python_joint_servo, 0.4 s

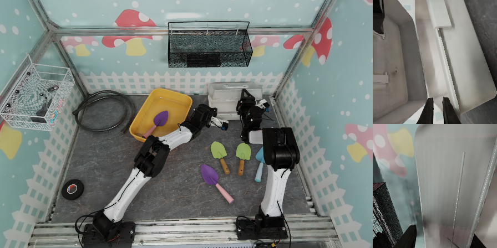R joints 1 125 66 64 -1 91, 591 -297 177, 100 2 7, 7 1 -100, 54. L joints -41 155 125 10 -2 89, 559 -160 85, 74 -57 -34, -27 21 -94, 12. Camera -118 27 940, 57 -4 -82, -2 -100 3
right.servo_j([0.019, 2.186, 1.151, 1.111, -0.022, 1.586])
right.gripper.move(0.054)
left.servo_j([-0.716, 2.700, 2.181, 0.179, -0.042, 1.561])
left.gripper.move(0.012)

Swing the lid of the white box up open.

right.servo_j([0.024, 2.257, 1.307, 1.117, -0.009, 1.583])
right.gripper.move(0.037)
left.servo_j([-0.715, 2.698, 2.182, 0.159, -0.040, 1.557])
left.gripper.move(0.013)
